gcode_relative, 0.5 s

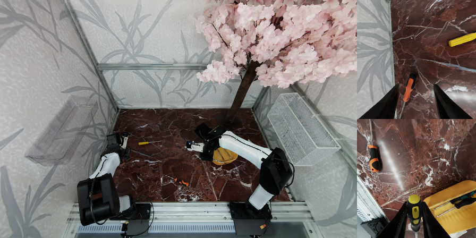R 252 -82 122, 3 14 -99, 95 -31 -2, 25. L 310 414 88, 51 27 -81, -10 -92 -37, 66. Camera -115 59 900, 64 0 -77, 0 -100 0

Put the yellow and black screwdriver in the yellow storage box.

T1 G91 G1 X47.4 Y-34.9 Z-4.9 A0.9 B-0.5 C-13.6 S0.0
T2 G91 G1 X-10.7 Y14.4 Z-5.8 A1.0 B10.1 C-3.0 S65.5
